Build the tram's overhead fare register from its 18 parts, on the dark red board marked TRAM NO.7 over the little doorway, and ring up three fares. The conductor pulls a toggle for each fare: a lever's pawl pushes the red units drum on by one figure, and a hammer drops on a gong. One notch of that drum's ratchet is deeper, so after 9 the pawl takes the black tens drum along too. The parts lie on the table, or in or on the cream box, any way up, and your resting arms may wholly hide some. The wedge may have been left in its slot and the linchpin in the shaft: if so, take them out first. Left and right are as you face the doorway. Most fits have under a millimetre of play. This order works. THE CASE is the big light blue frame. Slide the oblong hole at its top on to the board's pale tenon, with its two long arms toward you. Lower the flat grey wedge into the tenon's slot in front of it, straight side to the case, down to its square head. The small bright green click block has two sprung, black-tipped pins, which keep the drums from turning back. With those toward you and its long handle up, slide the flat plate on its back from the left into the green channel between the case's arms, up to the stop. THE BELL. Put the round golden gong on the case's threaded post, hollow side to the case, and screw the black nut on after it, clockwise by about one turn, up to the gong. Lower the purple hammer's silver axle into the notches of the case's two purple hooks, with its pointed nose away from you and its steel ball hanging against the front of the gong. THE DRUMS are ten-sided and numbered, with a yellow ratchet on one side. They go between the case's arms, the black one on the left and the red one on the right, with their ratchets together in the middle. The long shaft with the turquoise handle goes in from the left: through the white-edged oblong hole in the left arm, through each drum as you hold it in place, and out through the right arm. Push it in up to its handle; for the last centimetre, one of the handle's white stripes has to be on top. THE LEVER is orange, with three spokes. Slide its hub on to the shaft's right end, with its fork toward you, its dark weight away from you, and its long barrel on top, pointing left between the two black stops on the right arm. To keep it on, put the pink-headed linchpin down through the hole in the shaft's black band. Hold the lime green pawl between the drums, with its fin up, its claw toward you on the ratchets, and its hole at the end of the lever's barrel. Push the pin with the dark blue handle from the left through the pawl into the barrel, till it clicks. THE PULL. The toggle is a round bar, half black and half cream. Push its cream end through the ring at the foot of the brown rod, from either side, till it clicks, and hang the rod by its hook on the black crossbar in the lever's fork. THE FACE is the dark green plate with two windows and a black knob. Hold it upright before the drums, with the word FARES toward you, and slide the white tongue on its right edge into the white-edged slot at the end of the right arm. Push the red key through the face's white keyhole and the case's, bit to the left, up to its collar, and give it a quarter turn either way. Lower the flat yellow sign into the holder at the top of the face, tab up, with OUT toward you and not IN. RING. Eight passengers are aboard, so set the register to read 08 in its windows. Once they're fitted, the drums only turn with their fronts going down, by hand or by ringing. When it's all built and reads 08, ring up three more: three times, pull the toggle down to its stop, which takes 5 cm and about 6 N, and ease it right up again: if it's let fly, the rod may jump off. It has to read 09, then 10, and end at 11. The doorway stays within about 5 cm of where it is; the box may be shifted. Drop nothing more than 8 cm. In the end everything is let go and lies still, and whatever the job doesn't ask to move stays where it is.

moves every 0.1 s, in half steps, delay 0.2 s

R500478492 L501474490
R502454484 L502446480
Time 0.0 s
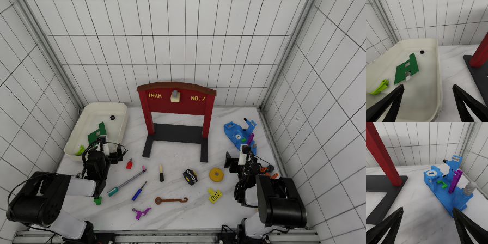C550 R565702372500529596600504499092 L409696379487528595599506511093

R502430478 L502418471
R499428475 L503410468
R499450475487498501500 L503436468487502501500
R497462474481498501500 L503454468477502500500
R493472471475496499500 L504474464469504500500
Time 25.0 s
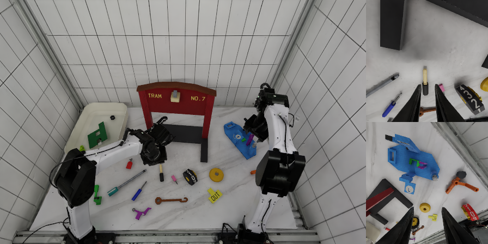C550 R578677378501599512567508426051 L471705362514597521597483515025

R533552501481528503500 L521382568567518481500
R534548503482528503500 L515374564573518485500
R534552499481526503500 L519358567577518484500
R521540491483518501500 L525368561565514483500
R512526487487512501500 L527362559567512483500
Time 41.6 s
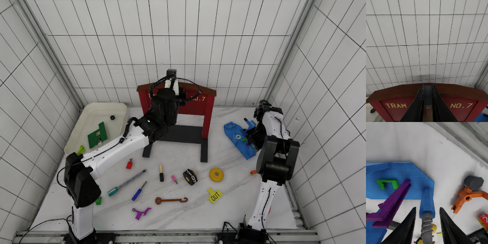C550 R586705380499600498548498412042 L490618403508497600600500492013

R503506505
R501506502
hold
R501496504
R501494504
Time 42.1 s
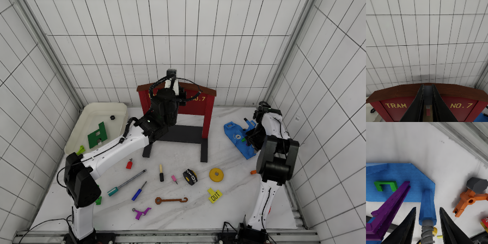C550 R586707380499600498548499412042 L490618403508497600600500492013

R501494502
R501494502
R502494501
R500496500
hold
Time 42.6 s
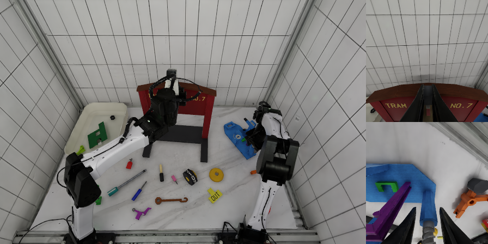C550 R586707381499600499548500412042 L490618403508497600600500492013

hold
hold
hold
hold
R502500501500500500460
R500500500500500500460
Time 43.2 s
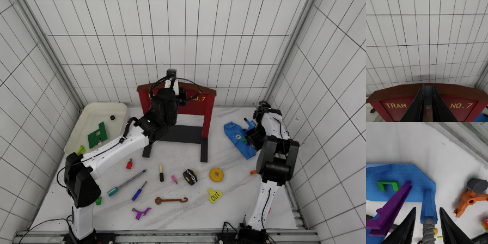C550 R586707381500600500548500413042 L490618403508497600600500492013

R500500500500500500475
R500500500500500500475
R500500500500500500475
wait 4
R500486500 L501490488
R500472500 L503480474
R499452502 L487466465499504502490
R498436508503500497490 L473452457499508504490
R495432526513496491490 L438444454496516507490
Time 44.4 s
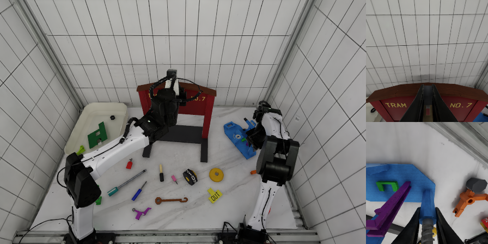C550 R586706381500600499548499413026 L491618402508497600600500492013

R490440537518492486490 L416442450495526509490
R492456529516494488490 L430460462495524509490
R495456540521494485490 L430486468493526510490
R501456550526494482490 L442518469488534513490
R503456555528494483490 L452542472485536517490
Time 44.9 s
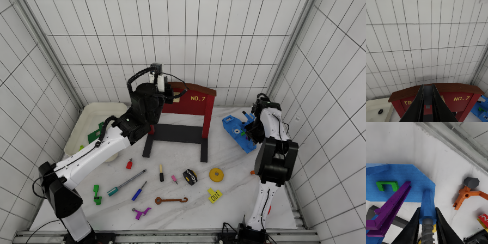C550 R584697384505600505552501415026 L479607396516497599599500484013

R500444568536494481490 L443540467486536515490
R499434579541494480490 L443536457487540511490
R500434575540494482490 L458534455489538509490
R497426578545494481490 L463538454490538507490
R496416582548494478490 L472546453488540505490
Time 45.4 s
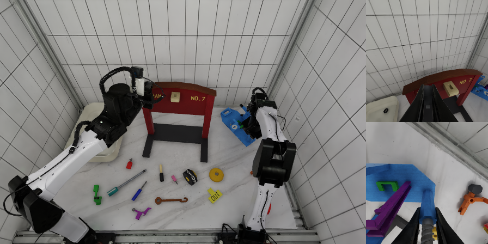C550 R582692392514597518557507418026 L466613393531507595595505469013

R498422574543496481490 L479548457488536505490
R494414575545496481490 L484544460489532503490
R494410575547496480490 L492536460491532502490
R495408571547496482490 L494532463493528502490
R490394572551496481490 L493528467494524500490
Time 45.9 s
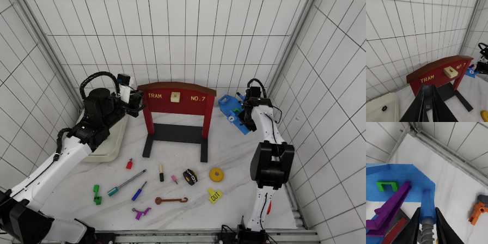C550 R580684401522591536561516422026 L458621389546514588588503453013

R486388571553496482490 L495524467496522501490
R491398564548498484490 L494520469496518501490
R485396560548498484490 L495510474498514499490
R484392558550500485490 L498502477500510500490
R488402551545500488490 L498500477502508501490
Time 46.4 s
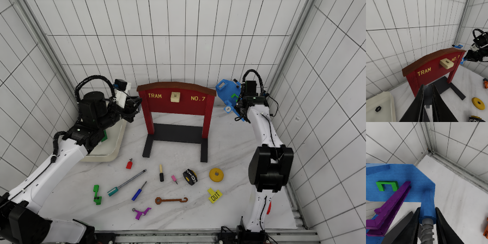C550 R576671410527579555565527429026 L457626387555518582583500444013

R482392549549500489490 L498500479
R481388547549500489490 L495500480
R485402539544502491490 L495498482
R482396536546502492490 L496494486
R478388533548502493490 L498496491
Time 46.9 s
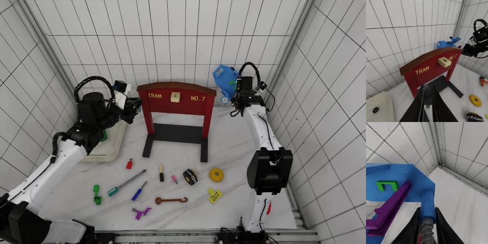C550 R571659416531565570568536436026 L457627386558518580581499442013

R486402529543502493490
R480394526545502496490 L500506500
R479390523547504496490
R476382520549504497490
R473376515552504498490
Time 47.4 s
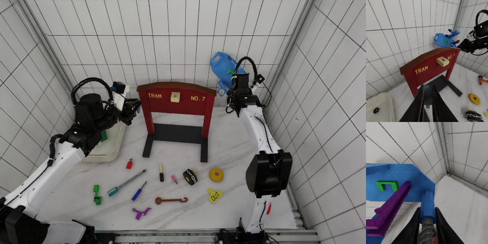C550 R566648420532551580570544443026 L457627384559517579580500441013

R476374510552504500490
R479374507552504500490
R477372502553506502490
R471372498555506505490
R457378492556504507490
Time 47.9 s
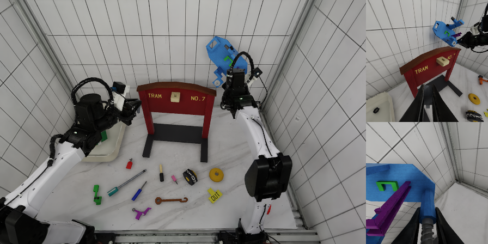C550 R560634421533534588570554453026 L457627384559517579580500441013

R445384489559504512490
R459404491550504514490
R453418489549504518490
R454430487546502521490
R463438485540502520490
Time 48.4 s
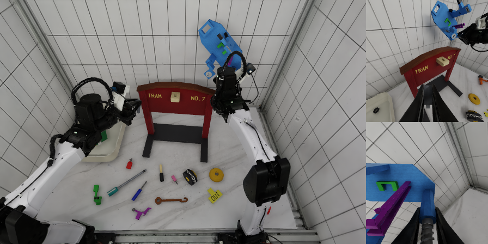C550 R548622420532515594569564466026 L457627384559517579580500441013

R459438484538500521490
R467436483538502521490
R472440482536502520490
R480448484532502519490
R483450485529502516490
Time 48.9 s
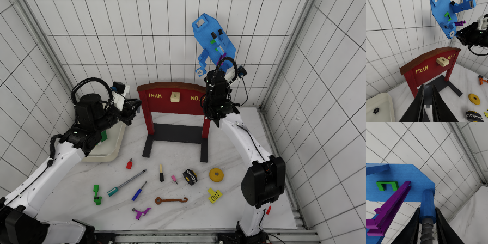C550 R540619419531506595565572474026 L457627384559517579580500441013

R490452485527502516490
R488452484525500515490
R488456484525500515490
R487456486525498515490
R487458486523498515490
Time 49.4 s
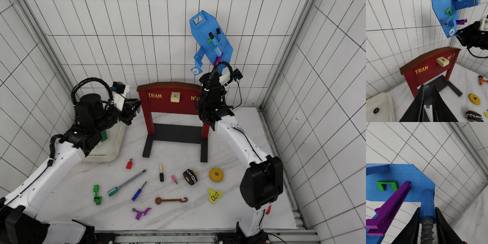C550 R535617417532500595560577480026 L457627384559517579580500441013

R493458490522498512490
R496460491520500512490
R500462492518500509490
R502464492516500509490
R502466494514498508490
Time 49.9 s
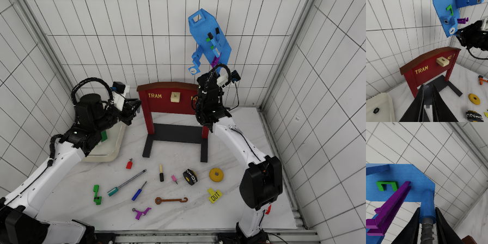C550 R532616416532497595558580483026 L457627384559517579580500441013

R500466494514498508490
R500468494512498508490
R499474496511498505490
R501482498507498504490
R500490500
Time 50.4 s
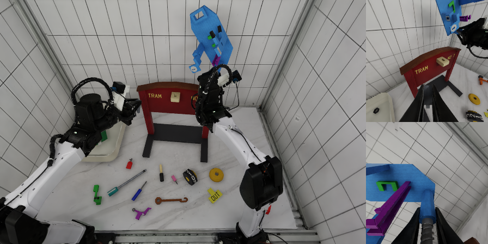C550 R533614415532494594556582486026 L457627384559517579580500441013

R500496500
hold
R483498493505498504490
R467496485510498509490
R451498474515496514490
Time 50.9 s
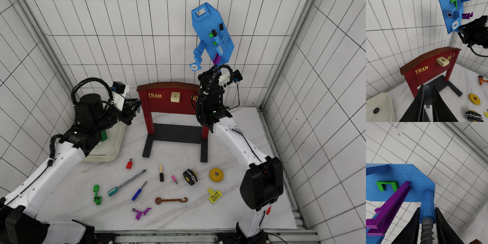C550 R533612415532491594554583489026 L457627384559517579580500441013

R445504468516496519490
R450508463517498521490
R453506460518500526490
R455506454519500528490
R456506450519500530490
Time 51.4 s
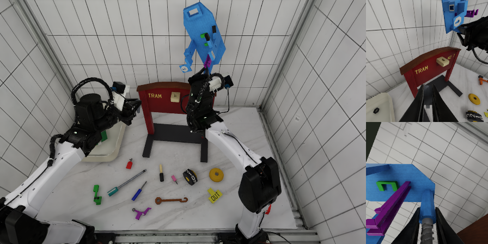C550 R521611410529485595546589500026 L457627384559517579580500441013

R455510444519498534490
R456512440519498536490
R456516436518496538490
R457520432516496540490
R476518454510498530490
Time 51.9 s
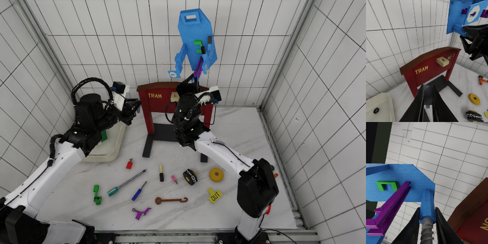C550 R510611400528479594529595512026 L457627384559517579580500441013

R480522453508498529490
R478526446508498531490
R471536434508496538490
R460542427508492540490
R477536450503494528490
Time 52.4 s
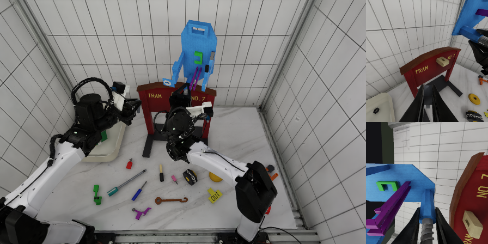C550 R502612386530477593503597524026 L457627384559517579580500441013

R484536452503496528490
R484538446502494532490
R486538454499496525490
R473556455497492520490
R469570462496492515490
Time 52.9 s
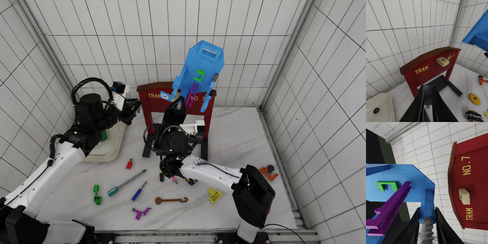C550 R496616374530479593477593529026 L457627384559517579580500441013

R469576469495492511490
R463586490492492498490
R462598516490494485490
R456610531487496472490
R448624537485494465490
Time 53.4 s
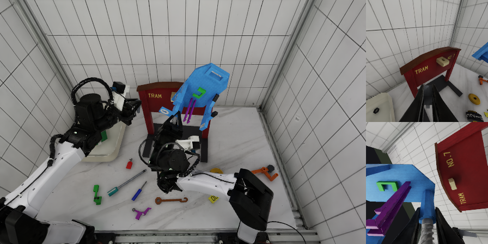C550 R493624365527482594460587528026 L457627384559517579580500441013

R449630540486494461490
R457614536487492463490
R457612534487490463490
R460612532487488463490
R463608529487488463490
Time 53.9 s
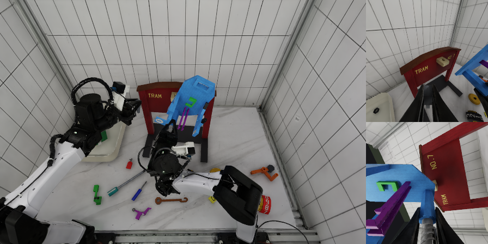C550 R488640369525485596467591523026 L457627384559517579580500441013

R463620529485488463490
R465624528484488462490
R468616526485490465490
R474624526484490462490
R477630523482488462490
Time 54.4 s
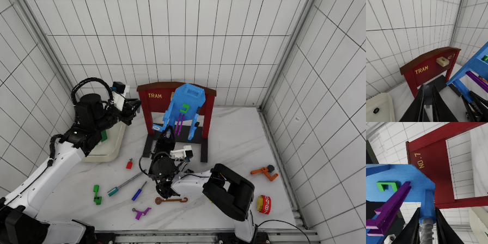C550 R485653371520486597474595519026 L457627384559517579580500441013

R482616520482490466490
R487620517481490466490
R487620515482490468490
R492616514482490468490
R494614515482492468490
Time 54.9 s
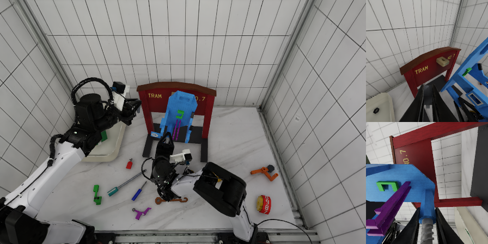C550 R483666373515490598482597513026 L457627384559517579580500441013

R497602512483492470490
R497594510483492472490
R500592508483494472490
R500586508484496475490
R500578506486496475490
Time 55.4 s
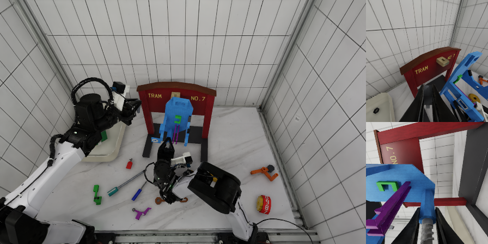C550 R483676374511493599488599509026 L457627384559517579580500441013

R503576511486496475490
R504572516486496475490
R505570520486498475490
R505572520486498475490
R501570517486498477490
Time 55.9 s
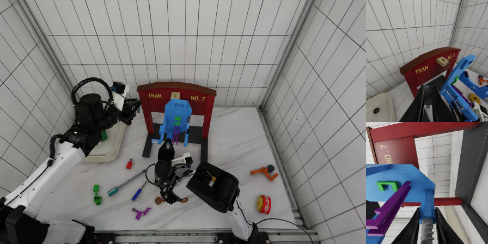C550 R483680375509494599489599507026 L457627384559517579580500441013

R501564513487498478490
R499558510487498480490
R500556508489498480490
R500554508489498480490
R500554508489498480490
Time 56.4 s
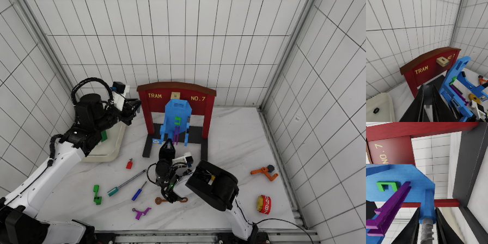C550 R483682376509496599491599505026 L457627384559517579580500441013

R500546506490498483490
R501530502493498488490
R502514501496500493490
R502506499
R504504499
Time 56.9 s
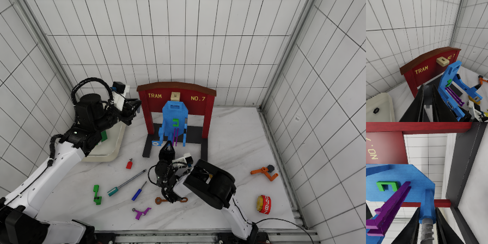C550 R483688377508499600498600501026 L457627384559517579580500441013

R505502497
R503500497
R502500499
hold
hold
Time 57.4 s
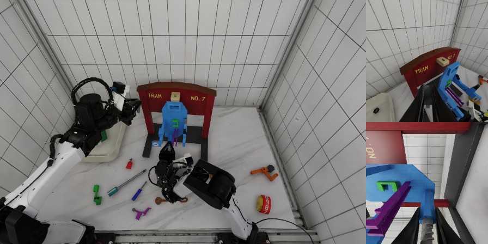C550 R483690377507500600500600500026 L457627384559517579580500441013

hold
R500496506
R501496513
R501496519
R500496523
R495496519
R491496518
R488496520500498500490
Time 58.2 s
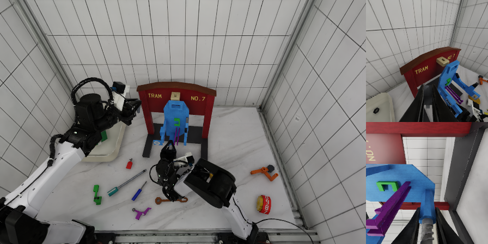C550 R485690379509500600500600500026 L457627384559517579580500441013

R489494518
R490496514
R490496507
R490496506
R490496506
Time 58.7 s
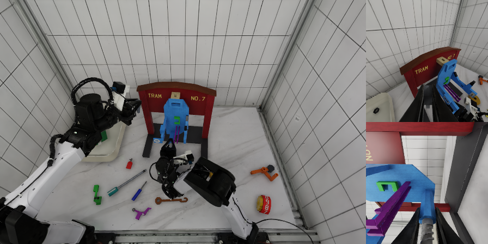C550 R485689381510501600501600499026 L457627384559517579580500441013

R490496506
R493496504
R495498503
hold
hold
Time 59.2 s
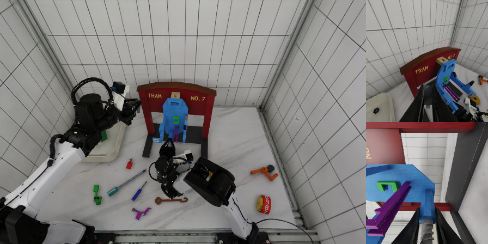C550 R484689382509500600500600500026 L457627384559517579580500441013

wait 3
R499500502
R499500504
hold
hold
R499500502
hold
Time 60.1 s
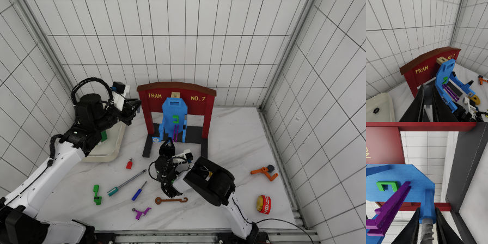C550 R483689383509500600500600500026 L457627384559517579580500441013

R499500504
R501500504
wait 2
R499500502
hold
R499500504
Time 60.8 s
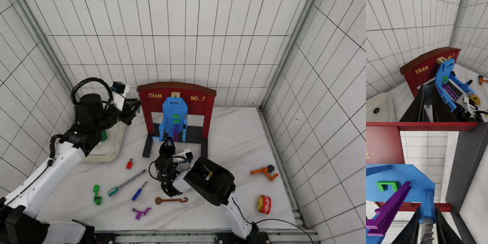C550 R483689383509500600500600500026 L457627384559517579580500441013

hold
R501500504
R502500507
R502500509
R501500513
R501500513
R500500508
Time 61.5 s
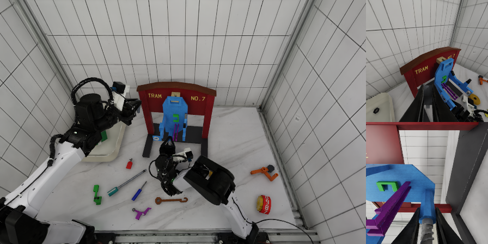C550 R483689385509500600500600500026 L457627384559517579580500441013

hold
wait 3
R501500511
R503498519
R505498528
R506498531
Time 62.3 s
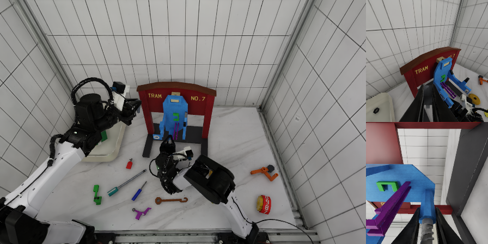C550 R484689386509500600501600499026 L457627384559517579580500441013

R505498520
R503498518
R501498517
R501498517
R502498515
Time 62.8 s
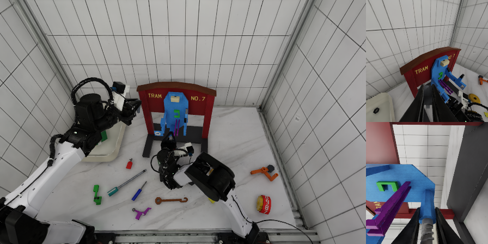C550 R484689391509501600501600499026 L457627384559517579580500441013

R503498513
R501498513
R503498513
R503498511
R504498509
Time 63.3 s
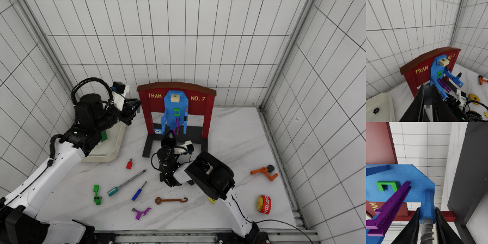C550 R484689394509501600501600499026 L457627384559517579580500441013

R502500507
R500500506
R501500504
R501500504
R501500504
R501500504
R501500504
R501500504
R501500504
R501500504
R501500504
R501500504
R501500504
R501500504
R501500504
R501500504501500498514
R501500504501500498509
R501500504501500498508
R501504496
R498506491
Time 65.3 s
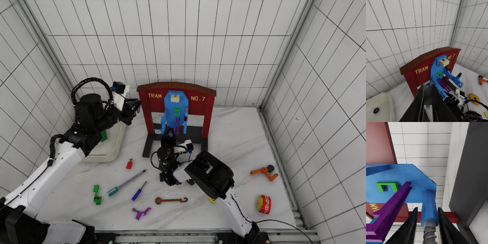C550 R484688395509500600499600500035 L457627384559517579580500441013

R498506491
R498506493
R502506494
R502506494
R502504494
